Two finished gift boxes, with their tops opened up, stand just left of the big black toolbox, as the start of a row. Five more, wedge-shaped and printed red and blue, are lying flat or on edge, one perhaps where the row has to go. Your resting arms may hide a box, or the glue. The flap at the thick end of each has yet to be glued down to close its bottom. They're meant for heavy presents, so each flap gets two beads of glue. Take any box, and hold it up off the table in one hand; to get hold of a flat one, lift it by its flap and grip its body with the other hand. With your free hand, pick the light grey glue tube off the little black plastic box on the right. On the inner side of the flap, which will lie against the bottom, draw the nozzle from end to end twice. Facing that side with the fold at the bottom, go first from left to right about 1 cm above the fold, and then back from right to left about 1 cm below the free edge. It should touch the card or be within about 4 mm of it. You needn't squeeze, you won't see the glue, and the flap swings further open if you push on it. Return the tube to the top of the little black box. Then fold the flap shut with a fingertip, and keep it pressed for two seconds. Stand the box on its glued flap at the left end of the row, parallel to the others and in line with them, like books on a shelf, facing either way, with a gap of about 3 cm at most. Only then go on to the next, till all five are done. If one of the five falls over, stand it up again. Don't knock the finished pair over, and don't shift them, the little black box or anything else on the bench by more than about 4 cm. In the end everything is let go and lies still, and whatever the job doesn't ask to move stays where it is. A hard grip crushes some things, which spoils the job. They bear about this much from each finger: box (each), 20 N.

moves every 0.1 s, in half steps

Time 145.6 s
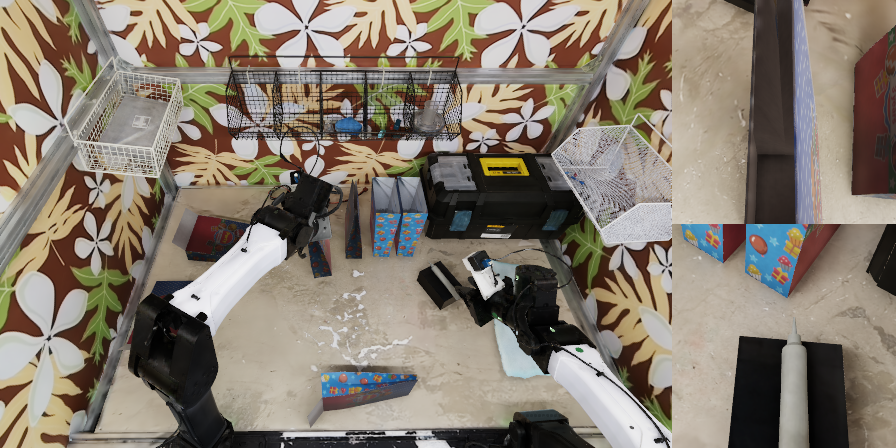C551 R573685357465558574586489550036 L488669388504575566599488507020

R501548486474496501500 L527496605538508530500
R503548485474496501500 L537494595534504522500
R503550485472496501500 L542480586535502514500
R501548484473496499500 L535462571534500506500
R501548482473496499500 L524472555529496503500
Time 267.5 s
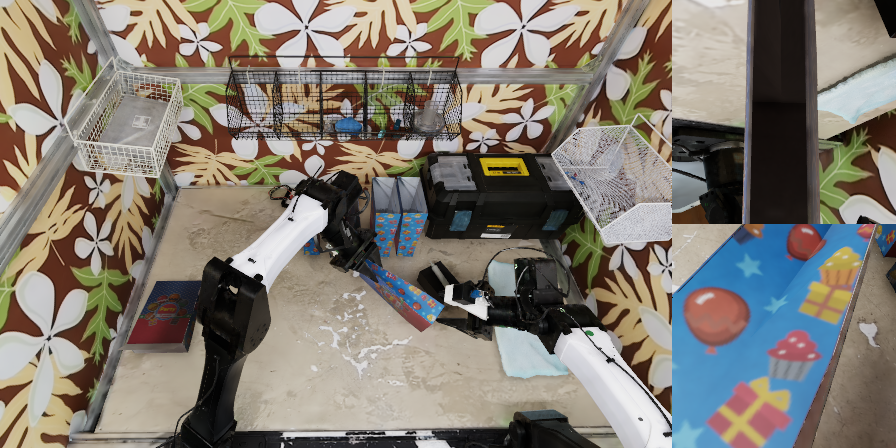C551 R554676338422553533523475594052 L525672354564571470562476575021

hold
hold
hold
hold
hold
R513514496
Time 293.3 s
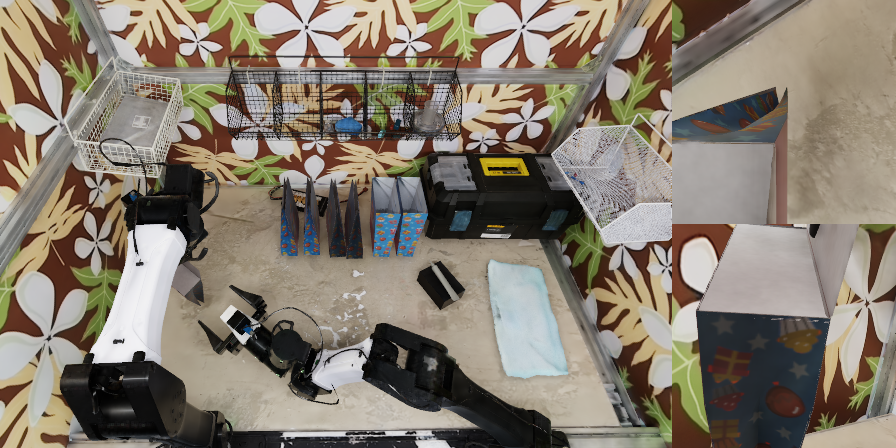C551 R437675342421476557561486578088 L417656360452582532556501583002

R433474524485494509495
R436512528489496498495
R443556531489498486495
R455580522488498480495
R463576521491498481495
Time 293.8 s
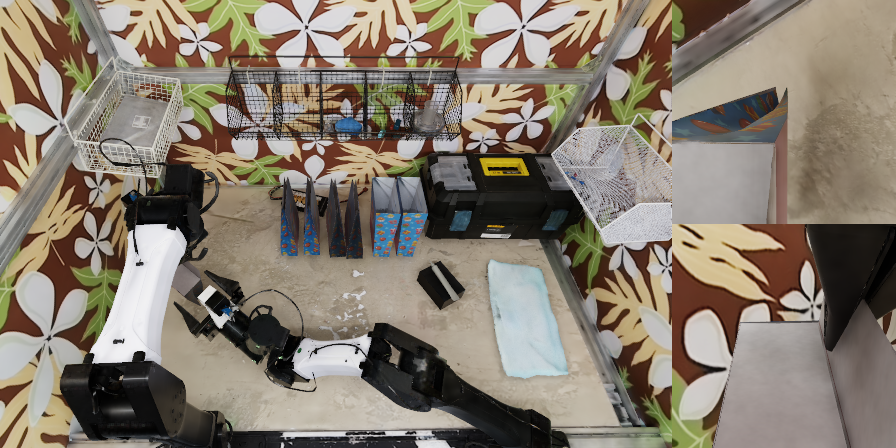C551 R428667345422473556559492580079 L417656360452582532556501583002

R467558522493498485495
R467544522494498491495
R471542519494500491495
R473546517494500491495
R474552515494500489495
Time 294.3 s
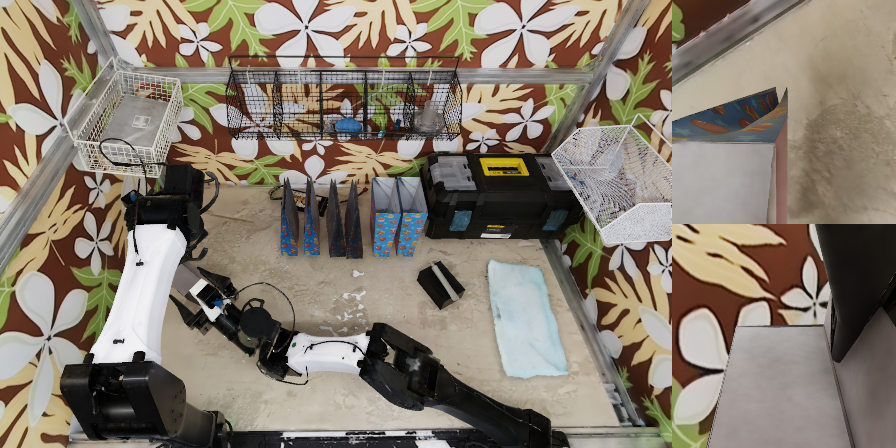C551 R424666348421474556559492580070 L417656360452582532556501583002

R474554515494500489495
R477552516494500489495
R480552514494500491495
R486552511494500491495
R489552508494498491495
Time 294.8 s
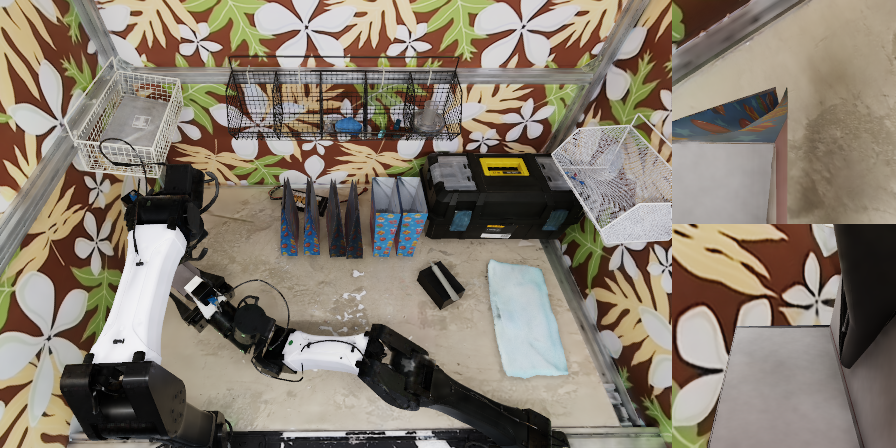C551 R422666349421475556559492580061 L417656360452582532556501583002

R489552508494498491495
R491550508495500493495
R491550508495500493495
R493544505497500492495
R495530505497500494495
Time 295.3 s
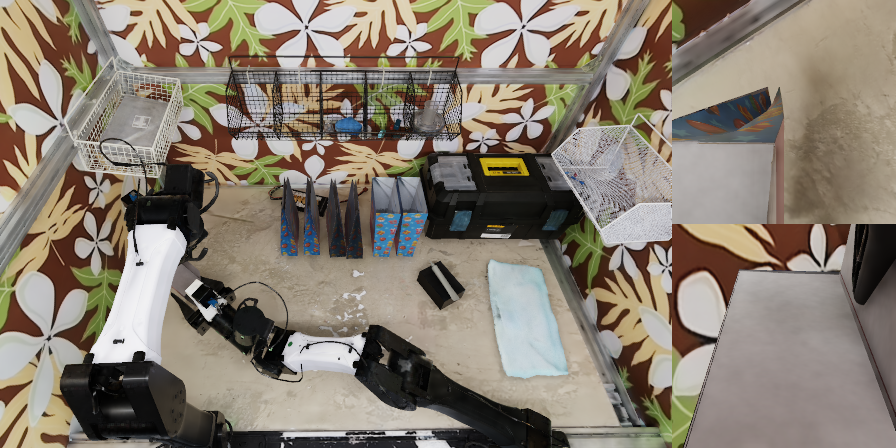C551 R421673350420479556559491581052 L417656360452582532556502583002

R498508500500500498495
R500492500500500502495
R500488498501500504495
R500488498501500504495
R500492498500500502495
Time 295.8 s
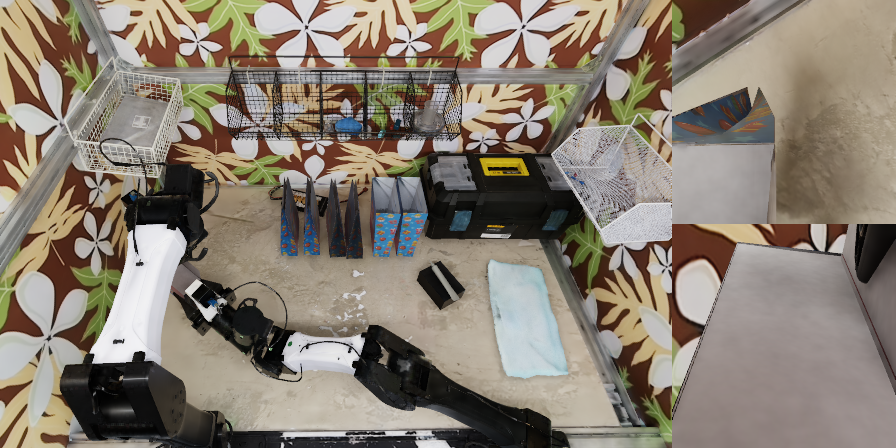C551 R421673350420480556559492581044 L417656360452582532556501583002

R502496498
R502494498
R502496500
R502496500500500502508
R502496500
R502496500
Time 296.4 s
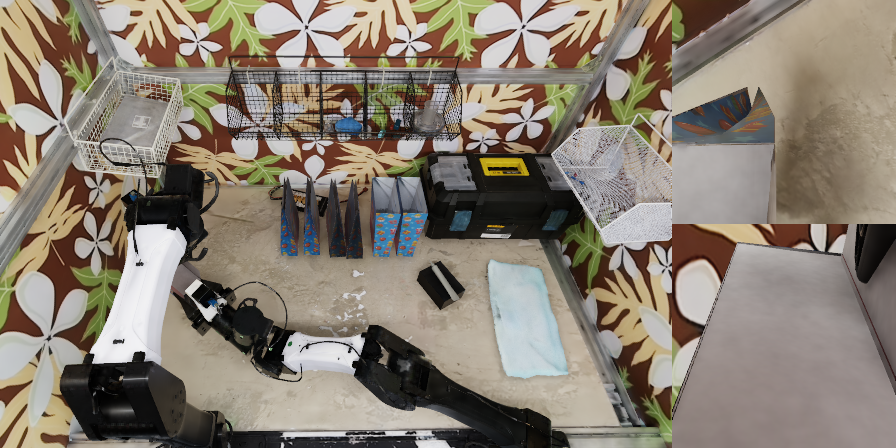C551 R421673350420480556559492581044 L417656360452582532556501583002

R502496500
R502496500
R502496500
R502496500
R502496500
R502496500
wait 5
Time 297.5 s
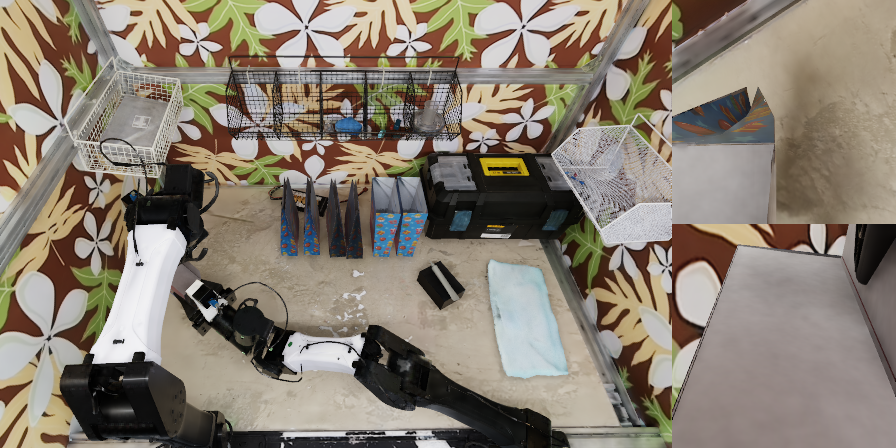C551 R421673350420479556559492581044 L418656360452582532557501582002

hold
L500500500500500500540
L500500500500500500540
L500498500500500500540
L500500500500500500539
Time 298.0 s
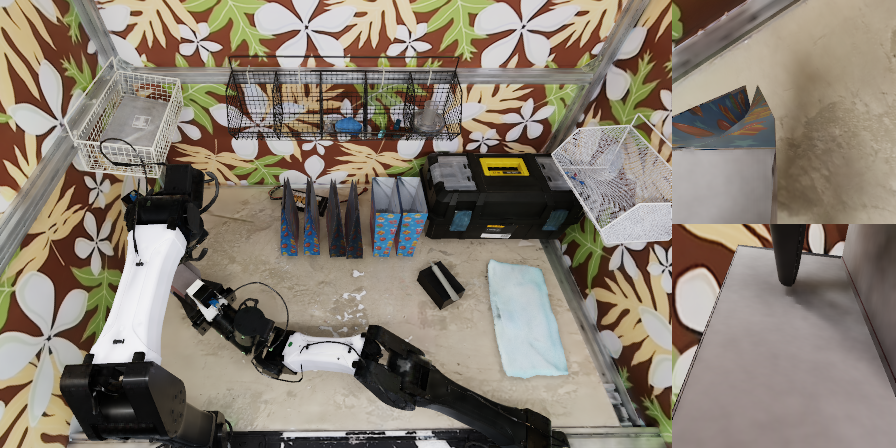C551 R421672350420478556559492581044 L418656360452582532557501582058

L500500500500500500530
L500500500500500500512
hold
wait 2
L514476489
L529450481
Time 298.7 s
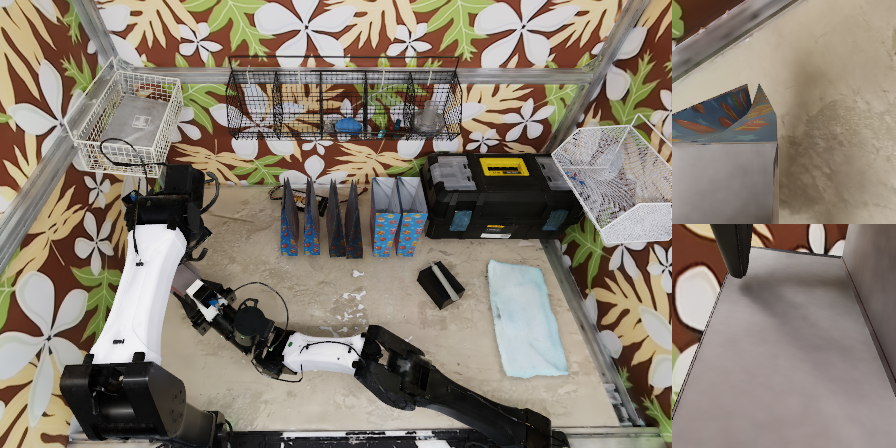C551 R421673350420478556559492581044 L419655360452582532557501582079

L531444478
R507496519496496503500 L534436474506498497500
R515492536493492507500 L532444466503496493500
R529486560487488517500 L534452465510496486500
R540474578484486523500 L535462471517498481500
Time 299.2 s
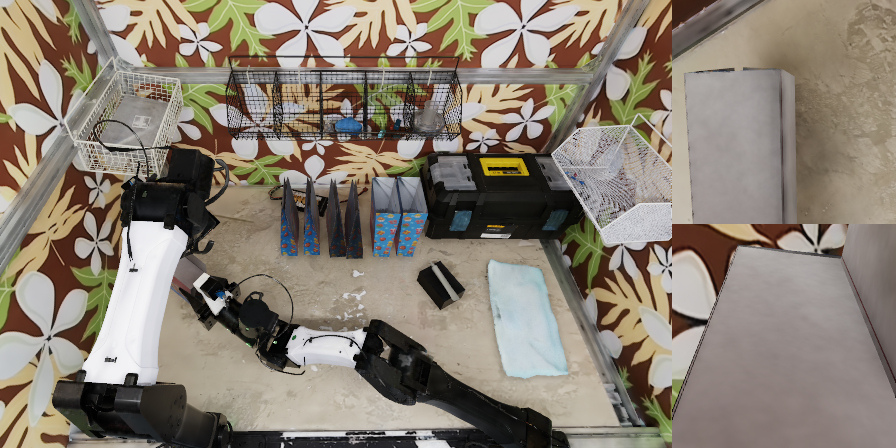C551 R423676356418481555556497583044 L426643357457581539559493581079

R545464579483484528500 L534478476518500476500
R549450570480482536500 L543486480521502472500
R551440556479480540500 L552494485523504467500
R546438539482482538500 L550500493521504470500
R554434531481484542500 L557500498525504467500
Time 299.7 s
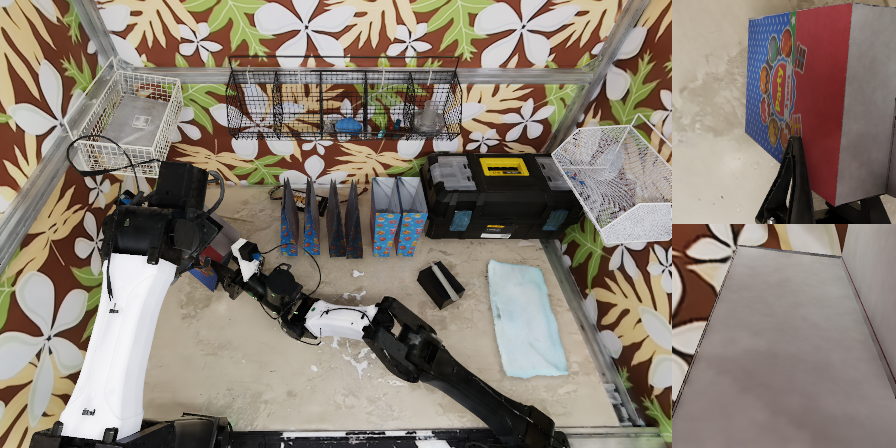C551 R434677374419478554551517584044 L434639351470581550557473577079

R564428529478486547500 L563504499530502466500
R554432517483488540500 L555504502525502471500
R561428511481490542500 L559504502529500468500
R575430513478494545500 L563502503534500463500
R565434509483496540500 L556508504527500469500
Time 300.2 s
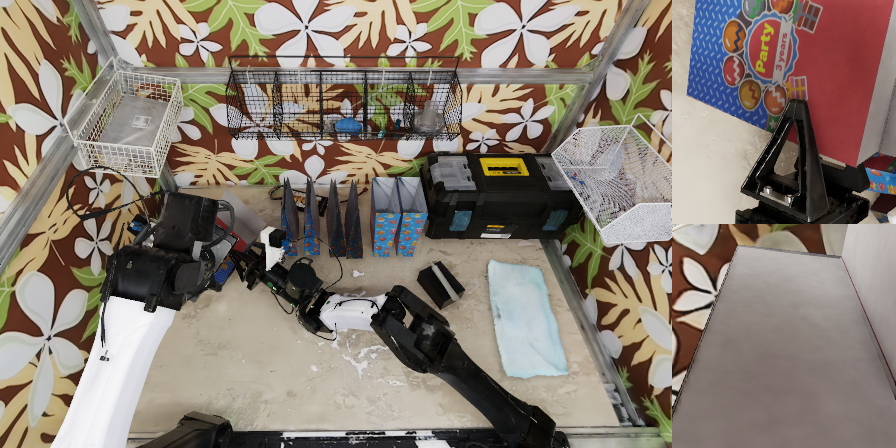C551 R445674378420474554542540581044 L444642347485576563553453570079

R572432505481502540500 L560504504529500466500
R581434498477506541500 L564504505532498464500
R572442495480506536500 L558510506527498469500
R578436494480510538500 L557510502529496468500
R586438493478514538500 L556504504532494466500
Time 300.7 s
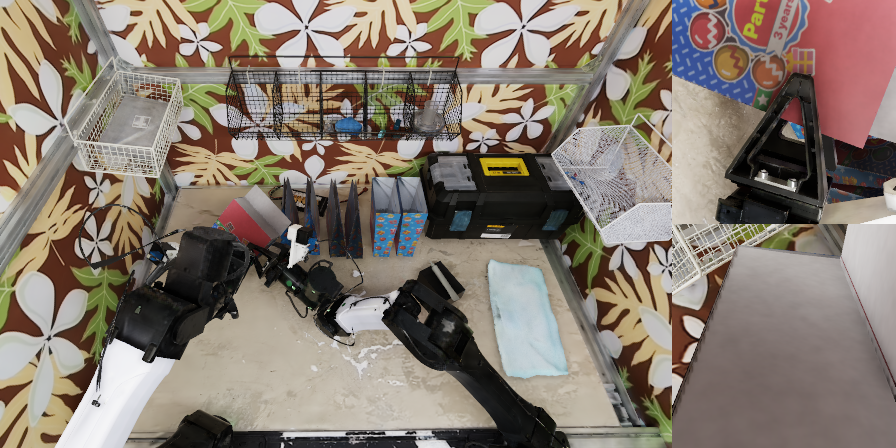C551 R457670376425472560536559572044 L456646343500568573545434561079

R582450493479514532500 L547508504529492470500
R586446491477518533500 L549506501531492468500
R589446488475518531500 L549502503532490466500
R583454487477518529500 L547506504529490468500
R585454485474520527500 L545504502528488464500
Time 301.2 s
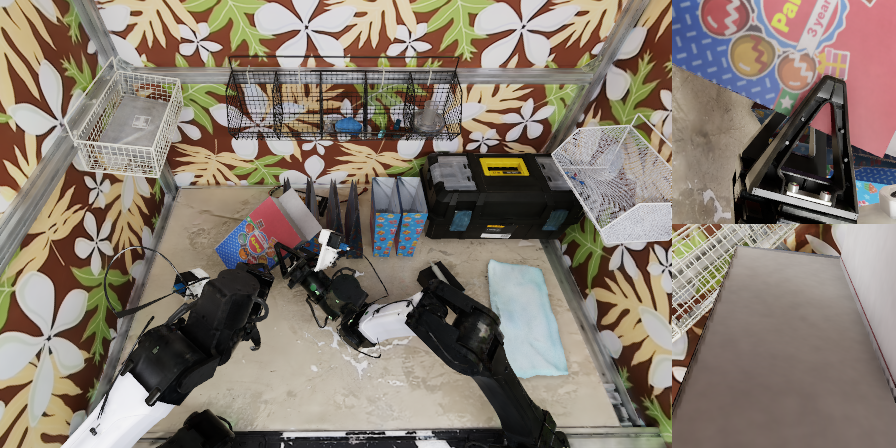C551 R473667373434476571534575557044 L467652339513556582534420549079

R586458482472520525500 L547502502532488462500
R580468482473518521500 L542504498528488464500
R578472480471518519500 L542502497530488462500
R577480478466518516500 L542496497531488460500
R569494479468518512500 L538498497528488462500
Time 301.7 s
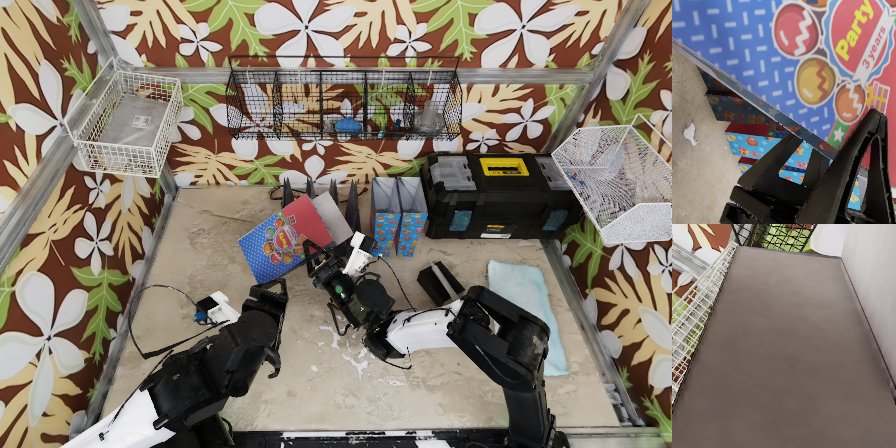C551 R489661368444483581530587539044 L476658335523540589519409536079

R574494481465518510500 L537498493527488461500
R576498482463518509500 L535492492531488456500
R570506483464516504500 L531492492527490459500
R571504485462514505500 L527488491525490459500
R567510490462514503500 L523480494525490459500
